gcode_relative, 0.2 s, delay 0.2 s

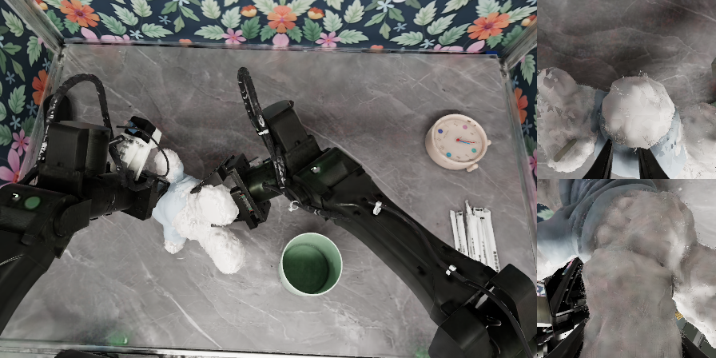R 291 109 192, -29 87 -40, -70 -48 -53, 65. L 333 206 166, 40 -32 -86, -35 -92 19, 25. Camera 156 0 762, 31 2 -95, 4 -100 -1

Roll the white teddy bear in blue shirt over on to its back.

T1 G91 G1 X0.4 Y-0.1 Z0.0 A0.1 B-0.2 C0.0 S60.3
T2 G91 G1 X-0.6 Y0.2 Z-0.6 A0.0 B0.0 C0.0 S19.6
